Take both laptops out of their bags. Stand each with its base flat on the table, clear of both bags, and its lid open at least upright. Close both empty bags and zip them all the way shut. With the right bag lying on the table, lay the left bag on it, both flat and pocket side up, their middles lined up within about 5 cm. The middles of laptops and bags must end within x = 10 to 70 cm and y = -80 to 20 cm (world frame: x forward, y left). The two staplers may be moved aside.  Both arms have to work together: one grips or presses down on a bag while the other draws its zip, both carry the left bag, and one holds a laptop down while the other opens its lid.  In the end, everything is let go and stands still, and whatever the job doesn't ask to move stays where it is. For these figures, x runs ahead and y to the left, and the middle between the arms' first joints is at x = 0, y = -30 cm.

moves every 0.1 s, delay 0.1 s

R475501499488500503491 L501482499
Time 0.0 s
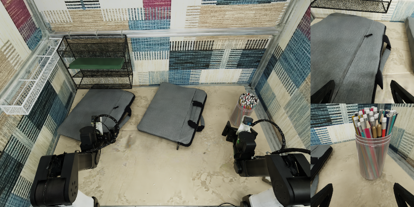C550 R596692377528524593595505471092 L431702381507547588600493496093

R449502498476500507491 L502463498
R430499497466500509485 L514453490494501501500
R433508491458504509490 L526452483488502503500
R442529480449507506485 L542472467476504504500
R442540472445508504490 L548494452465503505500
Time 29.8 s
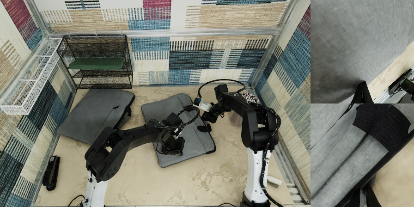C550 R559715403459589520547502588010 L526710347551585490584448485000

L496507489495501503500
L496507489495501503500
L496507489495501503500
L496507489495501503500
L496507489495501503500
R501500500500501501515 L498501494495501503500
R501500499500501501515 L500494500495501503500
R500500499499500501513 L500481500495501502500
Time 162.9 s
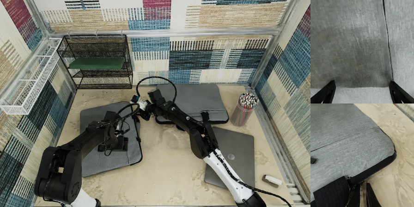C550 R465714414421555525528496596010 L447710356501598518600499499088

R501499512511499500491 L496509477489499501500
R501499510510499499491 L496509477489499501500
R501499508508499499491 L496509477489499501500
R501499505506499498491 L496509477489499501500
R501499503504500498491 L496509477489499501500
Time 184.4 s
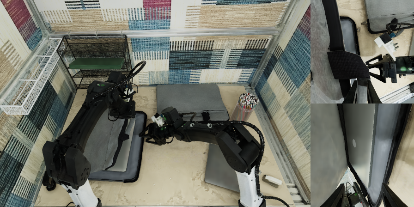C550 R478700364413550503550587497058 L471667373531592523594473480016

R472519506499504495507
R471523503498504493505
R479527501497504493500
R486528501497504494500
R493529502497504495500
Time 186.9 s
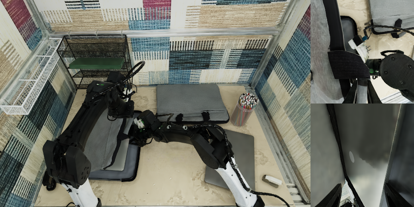C550 R456709368415553504553585494065 L468668374528593524595476482016

R488514496 L507497496499501497490
R489514496 L507497496499502497490
R489514496 L507497496499502497490
R489514496 L507497496499501497490
R489514495 L506497497499501497490
R489514495 L506497497499501497490
R489514496 L506497497500502497490
R489514496 L506497497500501497490
R489514496 L506497497
R489514496 L506497497
R489514495 L505497497
R489514496 L505497497
R489514496 L505497497
R489514496 L505497497
R489514495 L505497497
R489514496 L505497497
R489514496 L505497497
R489514496 L505498497
R489514495 L504498497
R489514496 L504497497
R487513496 L504498497
R484512496501501498500 L504498497
R484512496 L504498497
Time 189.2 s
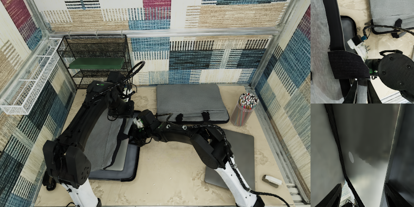C550 R455708368416554503554584493065 L469668374528593523595476482016

R485512496 L504498497
R488513495 L503498498
R489513495 L503498498
R488513495 L503498498
R489513495 L503498498
R489513495 L502498498
R488513494 L502498498
R488513495 L502498498
R489513495 L502498498
R489513494 L502498498
R488513495 L502498498
R489513495 L502498498
R489513495 L502498498
R491511494 L497493499500501498490
R493508494 L492488499500501496490
R495507494502500500495 L487483500500502494490
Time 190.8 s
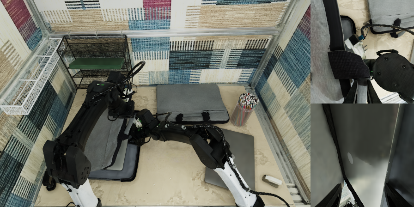C550 R454708368417555504555583493065 L469668374530593523595474481016

R497504494502500500495 L484480500500502494490
R496504494 L482480501500503494490
R496503494 L482482501500503495490
R494504495 L486490502500503498490
R492505495 L490497502500503500490
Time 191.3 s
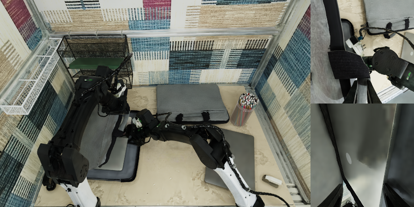C550 R454708368417555503555583493061 L464659374539589523592464482016

R490505496503501500500 L493502502500503502490
R488505496503501500500 L493503503500503502490
R486505496503501500500 L493503503500503502490
R484505496503501500500 L493504503500503502490
R485505497503501501500 L493504503
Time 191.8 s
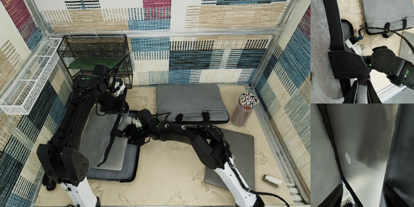C550 R454708368418557504556582492061 L464659373540589522591464479016

R486505497503500502500 L494504503
R490505497503500501495 L495503503
R493506497502500500495 L495503503
R495506496 L495502503
R497506496503500499500 L495502503
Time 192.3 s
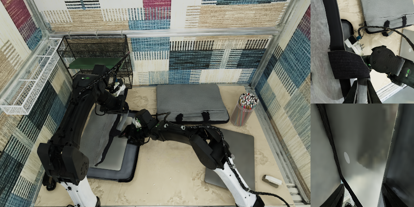C550 R454709368418558504557582492056 L464659373541589521590464477016

R496509496 L495502503
R497512496 L496501503
R497512496 L496501503
R497515496 L496501503
R497518496 L496501503
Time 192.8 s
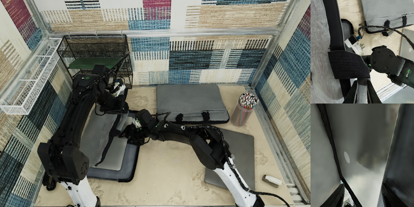C550 R454709368419558504558582493056 L464660373541589520590464477016

R497519496 L496501503
R497519496 L496501502
R497518496 L497500502
R497518496 L497500502
R497518496 L497500502
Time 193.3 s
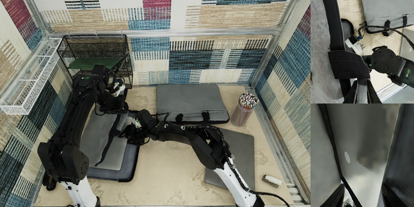C550 R454709368418557505557582494056 L463660374540589520591464478016

R498518495 L498500502
R499518495
R500517495499500497500
R502518495497500496500
R503517495497500496500
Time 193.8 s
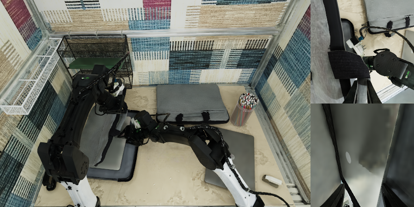C550 R452709368416555507554584497056 L462660374538590521592466479016

R503518494497500496500 L502499500
R503517494497500496500 L502499500
R503517494496500496500 L502499500
R504518494496500495500 L502499500
R504518494496500495500 L502499500
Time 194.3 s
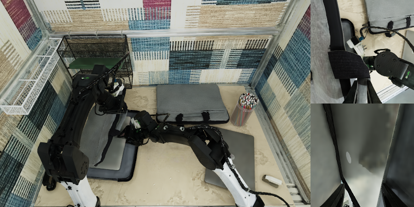C550 R452709368416554507554584497056 L462660374538590521592466479016

R504517494496500495500 L502498500
R504507497496502495500 L496493500500501497490
R505498499496504495500 L490487500500501494490
R508498499496505489500 L486482501500501493490
R510498499495505483500 L484481500500501492490
R509499500495504480500 L483478498500502493490
R508503500495502478500 L482473496502502492490
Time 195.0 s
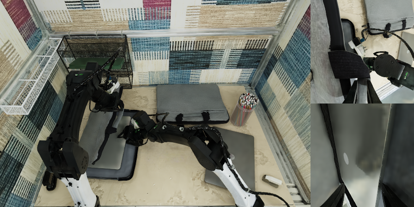C550 R452709369423563510562578494056 L457657376544588520589459481016

R509510498495501481500 L488478494502502494490
R513519494493501482500 L495485492501503496490
R517526491492501485500 L501489491500502497490
R518529492492501487500 L503490492500502497490
R518526495493502488500 L503488493502502497490
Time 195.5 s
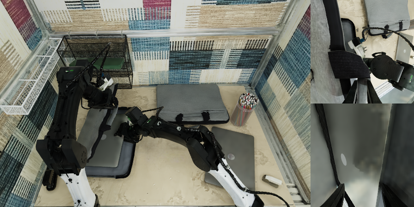C550 R449707369428569510569572495056 L453655377546587519588457481016

R518524496494502489500 L503485492502501497490
R518523496494502489500 L503485493503501497490
R518524495493502489500 L503486493502500497490
R519525495493502489500 L503488494502500497490
R519525495493502489500 L503489495502500497490
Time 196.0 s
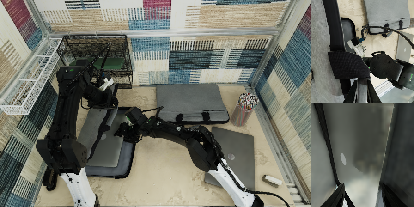C550 R449707369428569510569573496056 L453654376546587519588458480016

R519525495493502489500 L504490495502500497490
R519525495493502489500 L504490496502500497490
R517524496494502490500 L503490496502500497490
R517524496494502491500 L502491497
R517524496494502491500 L502492498
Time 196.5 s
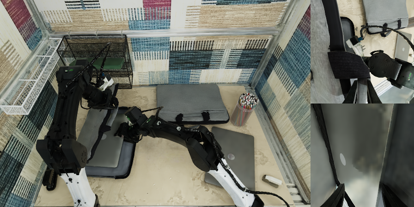C550 R449706369428569510569572496055 L454654375548586518587456480016

R517525496494502490500 L502493499
R518526495493502490500 L501495499
R519527494493502489500 L501496500
R519528494493502489500 L500498501
R520529494493502489500
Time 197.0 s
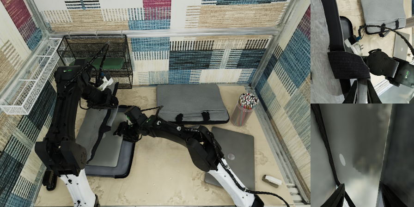C550 R449705370427568510568573496055 L454652375548585519587455479016

R520529494493502489500
R520529494492502489500
R520529494492502489500
R520529494492502489500 L500500502
R520529494492502489500 L501500502
R520530493492502489500 L500500502
R520530494492502489500 L500500502
R520530494492502489500 L500500502
R500500500500500500500 L500500500
hold
R501502499
R503504498 L500502501
R505506497498500497500 L499504501
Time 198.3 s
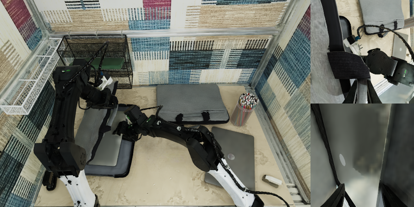C550 R448704370426566511567575498055 L454650374549585521587455478016

R505507497497500497500 L499506502
R505507497497500497500 L499506502
R505507497497500497500 L499505502
R505507497497500497500 L499505502
R505507497497500497500 L499505502
R504511497494499497500 L499505502
R502515497490498497500 L499505502
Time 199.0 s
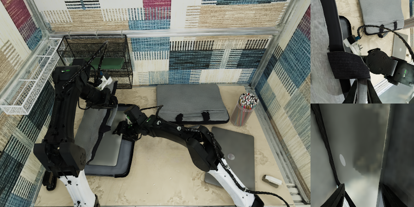C550 R448704370427567511567574498055 L454650374549585521587455479016

R502519497490498497500 L502508502499500502490
R503523497490498497500 L506511501498500503490
R505524495491499497500 L509513501498500504490
R504523496493500497500 L511512500499501505490
R504522498494500498500 L511510499500501505490
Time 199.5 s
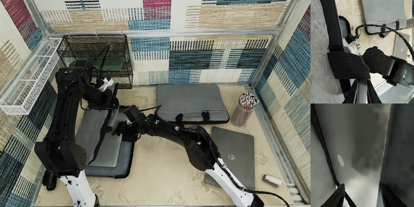C550 R447708370428569506569573495055 L455654375548586519587456480016

R502521498495501499500 L510509499501500506490
R500519498496500500500 L509507498502500506490
R499518498497500501500 L510505497502500506490
R496517499498501502500 L512507496501501506490
R494517500498501504500 L514510497500501505490
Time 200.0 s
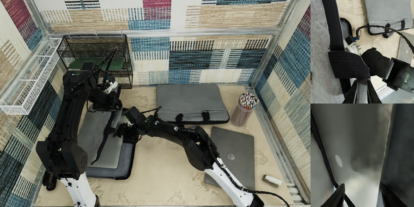C550 R447711369428569504569572494055 L457658376543588521590461481016

R492516501498501505500 L513509496499502504490
R490515501499501506500 L513507495498503503490
R488516501500501507500 L513507495498503502490
R487516501500501507500 L512507495498503501490
R489517500499500505500 L512507495497503501490
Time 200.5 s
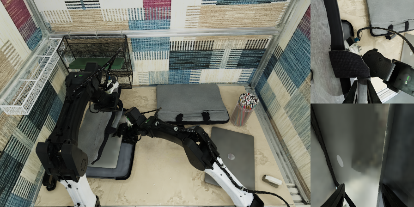C550 R446711370425566504566575493055 L457658376539589523592464482016

R491517499499500503500 L512507495497504500490
R493517498 L511507495497504500490
R494518498 L511507495497503500490
R494518497 L511507495497503500490
R494517497 L511507495497503500490
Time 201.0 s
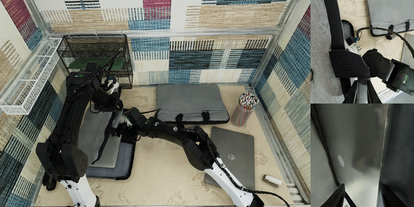C550 R445711370423564505564577493055 L458658376538589524592465482016

R494518498 L511507495497504499490
R494517498 L511507495497504499490
R494517498 L511506495497504499490
R494518497 L511507495497503499490
R494518497 L511506495497504499490
R494518498 L511507495497504499490
R494518498 L511507495497504499490
R494518497 L511507495497504499490
R494517497 L511506495497504499490
R493515498 L511507495497504499490
R491512498499500503500 L511506495497504499490
R490510498499500503500 L511507495497504499490
R489507498499500504500 L511507495497504499490
R488504498499500507500 L511506495497504499490
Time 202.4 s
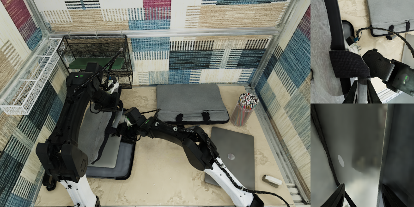C550 R445710371423564505564577492055 L458658376538589524592465482016

R488502498500500510500 L511507495497504499490
R488499498500499513500 L511507495497504499490
R490497497501499515500 L510506495497503499490
R489494497501499520495 L511507495497503500490
R488491498502500525495 L512509494497503500490
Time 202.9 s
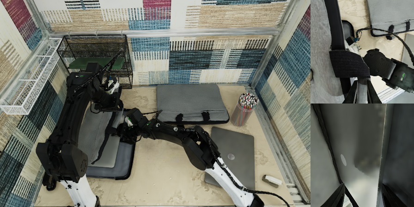C550 R444710371418558505557582492054 L458658376538589524592465482016

R484489498502500525494 L512510494497503500490
R480487498503500524500 L512510494497503500490
R478487497503500521495 L512509494497503501490
R478488497503499519500 L512509494496503501490
R479489496503499516500 L512510494496502501490
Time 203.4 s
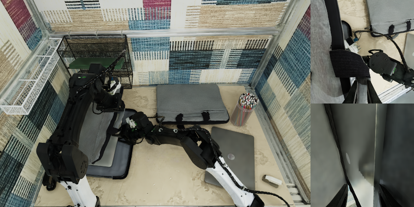C550 R442709372407537506537593492044 L460659376537589525592467480016

R480491495502499513500 L511512493495502501490
R480493494502499510500 L511513493495502501490
R480494494502500509500 L511514492495502501490
R480495493501500508495 L513513492495502500490
R480496492501500507495 L513513492495502500490
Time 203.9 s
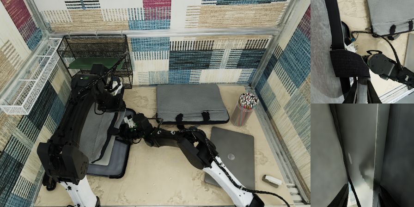C550 R439708373404528506528596494043 L460660377535590525593469480016

R482495492501500506500 L513511492494502500490
R485495491501500504500 L513510491494502499490
R487496490 L512510491494502499490
R488496489 L512510491494502499490
R488496489 L512510491494502499490
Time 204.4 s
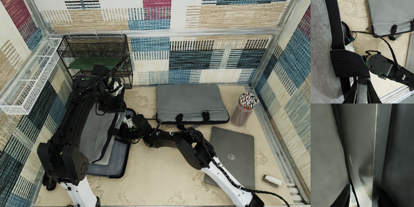C550 R437708374403525507524597495039 L460661377534590526593471480016

R488496489 L512510491494502498490
R488496489 L512510491494502498490
R488496489 L512510491493502498490
R488496489 L512510491493502498490
R488496489 L512510491493502498490
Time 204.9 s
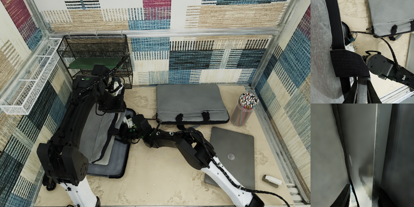C550 R437708374403525507524597495039 L460661377534590527594471480016

R488496489 L512510491493502498490
R488496489 L512510491493502498490
R488496489 L512510491493502498490
R488496489 L512510491493502498490
R488496489 L512510491493503498490
R491493489 L509513492493502498490
R493491490500501502500 L507515493493502498490
R496489490500502502505 L504518494493502498490
R498487490500502502505 L502520495493503498490
R499485490499502501505 L499521496493502498490
R498482490499502501500 L498521497493502498490
R496478490 L501519496493502498490
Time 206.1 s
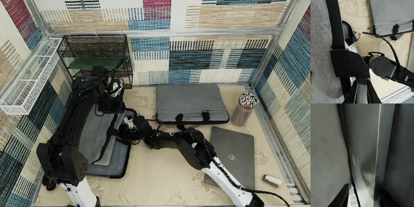C550 R439710374404525511525597495044 L459663377533591526594471480016

R493473490 L504517495493502498490
R492469490500500503505 L506516495493502497490
R491465490500500503505 L506515495493502497490
R490465490500500504500 L506514495493502497490
R489464490500500504500 L506514495493502497490
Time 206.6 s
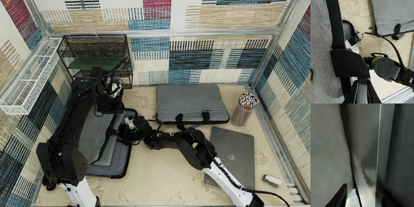C550 R439710374405527514527596493048 L458664377533591526594472479016

R486465489500500505500 L508512494493502497490
R484465489501500505500 L510511494493502497490
R482465489501499506500 L511510493493502497490
R480466489501499506500 L513508493493502497490
R478467489501498506500 L514507493493502497490
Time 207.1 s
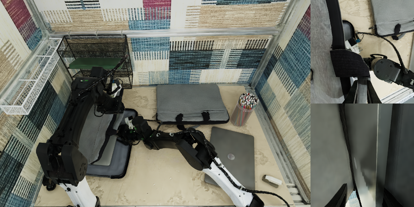C550 R438710374406529516528596491048 L458664377533591526594472479016

R477467489502498507500 L516506492493502497490
R476468489503497508500 L517504492493502498490
R476470488503497509500 L517503492493501498490
R476471488503497509500 L516502491493501498490
R477473487503497508500 L516503491493501498490
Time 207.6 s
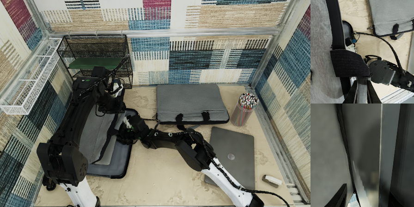C550 R435708375406530517528595490049 L460663377534590526593471478016

R479475487503497507500 L514504492493501498490
R482476486502497507500 L513505492493501498490
R484477486502497507500 L512505492493501498490
R485477486502496507500 L511506493493501498490
R485477486502496507500 L511506493493501498490
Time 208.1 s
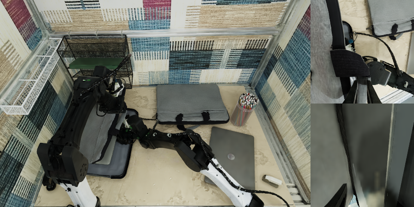C550 R434708375406529518528596491049 L461662377534590526593472478016

R485477486502496507500 L511506493493501498490
R485477486502496507500 L511506492493501498490
R485476486502496507500 L511506493493501498490
R485476486502496507500 L511506493493501498490
R485477486502496507500 L511506493493501498490
R485477486502496507500 L511506493493501498490
R485477486502496507500 L511506493493501498490
R485477486502496507500 L511506493493501498490
R485477486502496507500 L511506493493501498490
R485477486502496507500 L511507493493501498490
R500500500500500500500 L500500500500500500490
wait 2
L502502500
L503503499
L503503500
L503504500
R499498498501498502482 L503504499
